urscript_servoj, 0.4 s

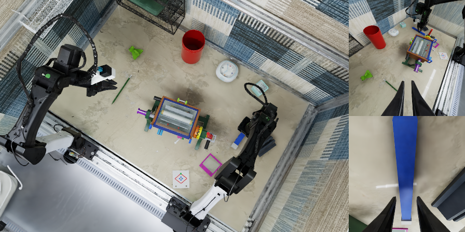R joints -4 138 117 -69 0 1, 464 -339 23, -1 0 -100, -10 -99 0, 42. L joints 6 73 80 -69 45 47, 284 216 295, 40 -66 -63, -81 -58 9, 13. Camera 163 -126 1189, 16 9 -98, 53 -85 0
servoj([-0.0754, 2.4032, 2.0442, -1.2091, 0.0025, 0.0253]) # right
rq_move(135) # right
servoj([0.1094, 1.2767, 1.4037, -1.2035, 0.7869, 0.8169]) # left
rq_move(217) # left

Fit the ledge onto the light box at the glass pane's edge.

servoj([-0.0755, 2.4041, 2.0185, -1.1911, 0.0000, 0.0225]) # right
rq_move(134) # right
servoj([0.1094, 1.2767, 1.4037, -1.2023, 0.7869, 0.8169]) # left
rq_move(220) # left
